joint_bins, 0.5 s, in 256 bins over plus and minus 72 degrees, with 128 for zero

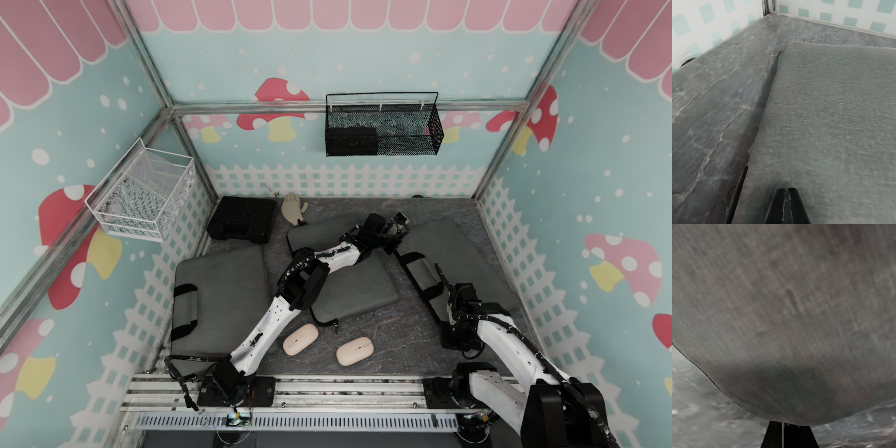R joints 1 59 25 -55 1 10, 128 -305 18, 3 -2 -100, -14 -99 2, 8. L joints -42 155 122 9 17 10, 502 -201 53, 47 -79 -40, -87 -50 -3, 0. Camera -124 34 883, 63 1 -77, 1 -100 0

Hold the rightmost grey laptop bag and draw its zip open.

146 140 134 134 131 172 20 128 128 128 128 128 128 0
